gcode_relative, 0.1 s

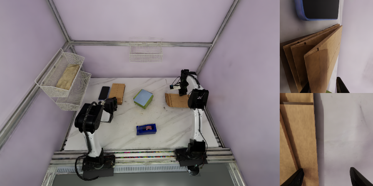R 520 -386 29, 10 -1 -100, 99 -13 10, 75. L 459 220 49, 90 -12 -42, 42 -6 91, 35. Camera -115 77 875, 61 -8 -79, -9 -100 3

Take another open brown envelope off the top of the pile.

T1 G91 G1 X0.0 Y0.0 Z0.0 A0.0 B0.0 C0.0 S75.9
T2 G91 G1 X-0.7 Y0.0 Z-1.4 A0.3 B2.1 C0.0 S44.1
